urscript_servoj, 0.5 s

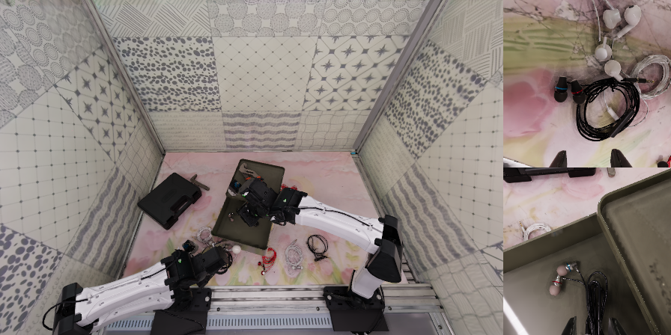R joints 60 99 91 -44 6 8, 246 85 217, 38 47 -79, 77 -64 -1, 24. L joints -64 40 25 -58 -16 -105, 99 201 65, 35 -14 -93, 63 -70 34, 32. Camera -101 57 878, 64 0 -77, -1 -100 0
servoj([1.0530, 1.7290, 1.5862, -0.7682, 0.1127, 0.1356]) # right
rq_move(190) # right
servoj([-1.1084, 0.6961, 0.4439, -1.0210, -0.2851, -1.8334]) # left
rq_move(166) # left

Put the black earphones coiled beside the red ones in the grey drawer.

servoj([1.0567, 1.7480, 1.7252, -0.9339, 0.1180, 0.1373]) # right
rq_move(188) # right
rq_move(168) # left
